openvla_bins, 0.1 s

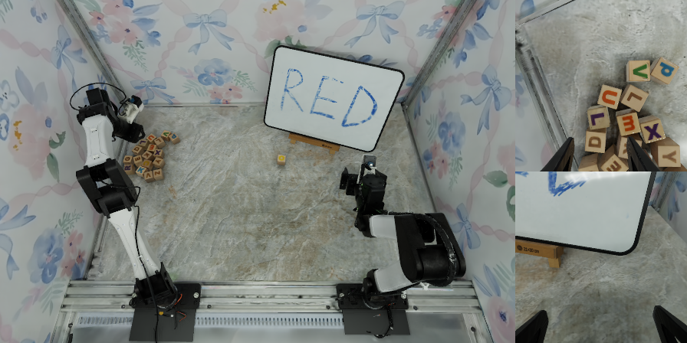R 348 2 1010, 16 -59 79, 99 7 -15, 93. L -436 -139 1075, 13 5 99, 92 37 -14, 47. Camera 972, -2 -48 -88

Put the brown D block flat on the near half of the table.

128 128 128 128 128 128 255 127 128 129 127 127 129 130
